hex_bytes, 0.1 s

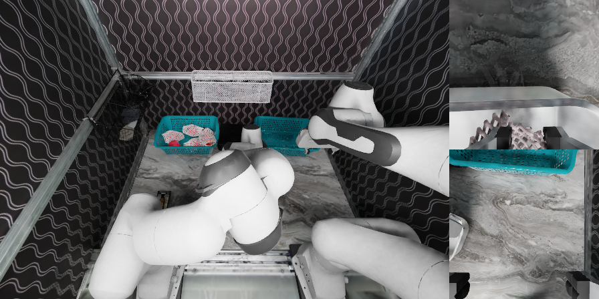R 370 567 453, 1 100 -2, 100 -1 -2, 78. L 131 822 500, 5 97 -25, 92 -14 -37, 26. Camera 886, 0 78 63, 100 0 0

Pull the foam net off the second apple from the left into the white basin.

8008008008008008000007FE8007F6800800800BDB
